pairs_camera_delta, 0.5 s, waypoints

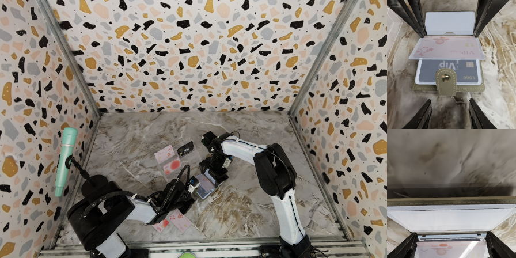R 76 230 951, -22 77 60, 65 57 -50, 84. L -11 290 895, 53 7 84, 67 57 -47, 44. Camera 893, 2 -65 -76

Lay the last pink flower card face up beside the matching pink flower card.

R: position x=-4 y=+1 z=-5 rotation rx=-1.9 ry=-2.6 rz=+0.4 grip=-3 | L: position x=+7 y=-9 z=-3 rotation rx=+1.7 ry=+1.4 rz=-1.2 grip=+1
